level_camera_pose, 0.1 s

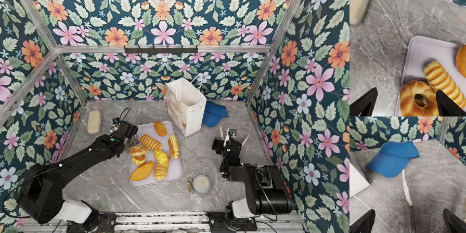R 270 806 494, 12 41 90, 98 7 -16, 94. L -248 759 472, -14 76 64, 94 -10 33, 82. Camera 893, 0 77 63, 100 0 0
R568701373512541590598507484094 L438690368486576564594490533082

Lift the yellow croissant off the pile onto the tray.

L446689364488587548591491540080
